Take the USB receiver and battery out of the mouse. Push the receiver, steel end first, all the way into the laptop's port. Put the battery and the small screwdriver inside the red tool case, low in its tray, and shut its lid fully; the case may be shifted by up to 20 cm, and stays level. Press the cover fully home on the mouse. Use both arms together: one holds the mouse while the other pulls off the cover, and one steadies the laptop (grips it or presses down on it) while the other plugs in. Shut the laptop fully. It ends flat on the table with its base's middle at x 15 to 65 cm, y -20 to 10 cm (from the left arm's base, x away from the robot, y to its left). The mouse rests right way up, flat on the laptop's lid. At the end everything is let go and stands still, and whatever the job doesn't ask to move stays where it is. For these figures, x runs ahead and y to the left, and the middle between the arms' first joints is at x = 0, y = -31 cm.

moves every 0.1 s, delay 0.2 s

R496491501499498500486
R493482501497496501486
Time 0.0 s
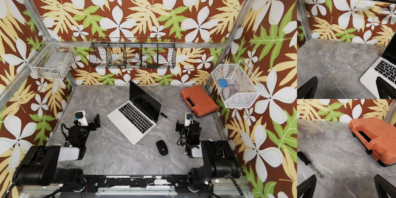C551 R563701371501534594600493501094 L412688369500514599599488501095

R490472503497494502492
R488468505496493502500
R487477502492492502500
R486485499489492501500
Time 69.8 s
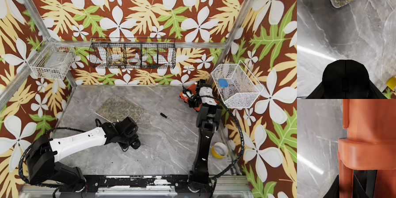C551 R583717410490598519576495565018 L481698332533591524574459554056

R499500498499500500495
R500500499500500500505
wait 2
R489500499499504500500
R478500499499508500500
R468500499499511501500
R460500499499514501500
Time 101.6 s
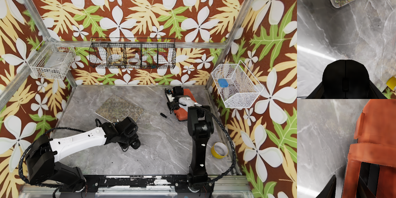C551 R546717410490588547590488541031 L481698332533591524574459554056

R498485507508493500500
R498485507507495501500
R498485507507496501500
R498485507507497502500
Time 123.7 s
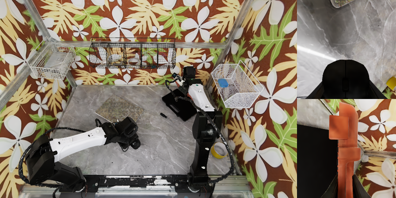C551 R567673422518573566563440549022 L481698332533591524574459554056

R515487509
R513487508
R512488507
R511488506
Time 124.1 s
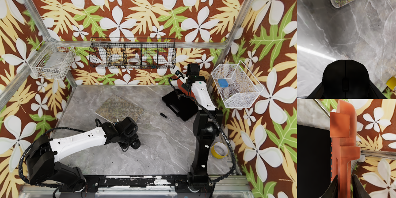C551 R572671425519573565562440550022 L481698332533591524574459554056

R512488506
R513488507
R513488507
R511488506
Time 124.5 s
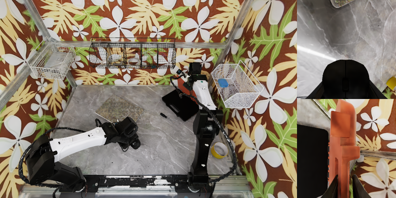C551 R574670426518573565562440550022 L481698332533591524574459554056

R508489504
R506490502
R505490502
R504490502
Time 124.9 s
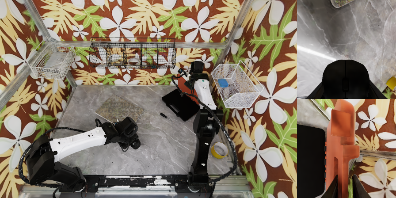C551 R576670427519573565562440550022 L481698332533591524574459554056

R504490502
R504490502
R504491502
R503492502
R501494502
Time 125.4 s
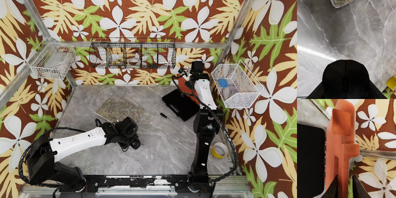C551 R577669427518573565562440550022 L481698332533591524574459554056

R499495502
R499497501
R499498501
hold
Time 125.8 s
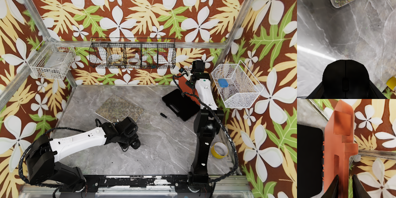C551 R577668428519573566562439550022 L481698332533591524574459554056

hold
R499492492501500500518
R499484483501500500518
R498478473500500500510
R496468467
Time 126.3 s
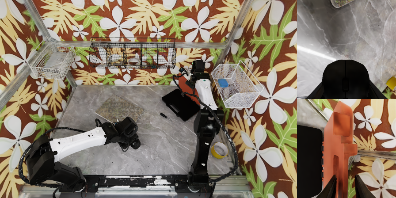C551 R577668428519573566562439550035 L481698332533591524574459554056

R487468464
R477477462
R470501466494499501505
R463519474490498503505
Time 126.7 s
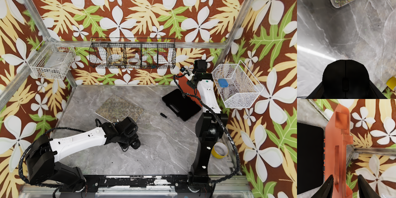C551 R577660420519571568562438548040 L481698332533591524574459554056

R468527480488498504500
R472535480485499504500
R473540481483499505500
R471548482480499505500
